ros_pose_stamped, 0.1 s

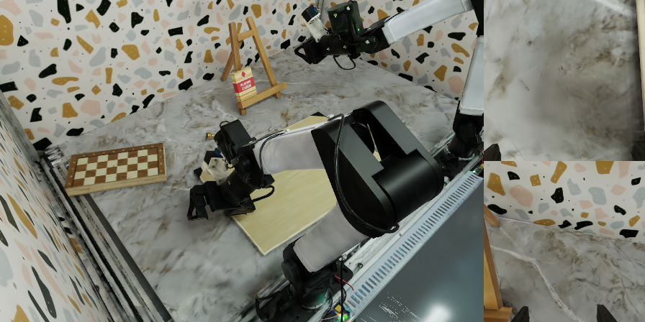R 500 -196 168, 91 -5 -40, 4 -98 21, 50. L 256 347 35, 40 36 -84, -17 -88 -45, 94. Camera -136 583 637, 55 -46 -70, -64 -77 0
right_pose: {position: {x: 0.5005, y: -0.1957, z: 0.1676}, orientation: {x: 0.834, y: 0.075, z: 0.540, w: 0.079}}
right_gripper: {position: 0.0496}
left_pose: {position: {x: 0.2563, y: 0.3472, z: 0.0354}, orientation: {x: -0.952, y: 0.127, z: -0.180, w: 0.214}}
left_gripper: {position: 0.0941}

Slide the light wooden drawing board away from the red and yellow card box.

right_pose: {position: {x: 0.5003, y: -0.1955, z: 0.1678}, orientation: {x: 0.835, y: 0.075, z: 0.540, w: 0.079}}
right_gripper: {position: 0.0501}
left_pose: {position: {x: 0.2476, y: 0.3039, z: 0.0316}, orientation: {x: -0.960, y: 0.101, z: -0.155, w: 0.211}}
left_gripper: {position: 0.0950}
